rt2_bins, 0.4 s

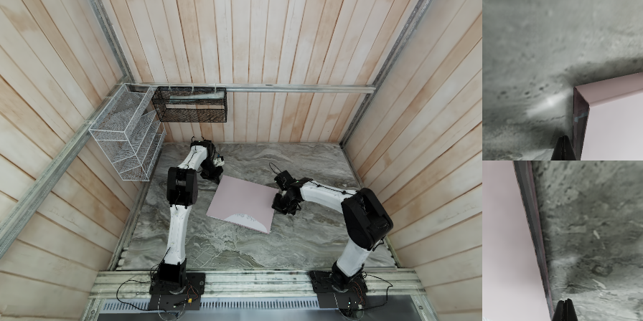R 282 -108 24, 7 22 -97, -36 -90 -23, 0. L 455 184 13, -13 -32 -94, -31 -89 34, 0. Camera -126 72 876, 65 -1 -76, -1 -100 1

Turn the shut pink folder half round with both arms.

0 128 128 126 128 128 129 255 127 128 121 129 129 128 255
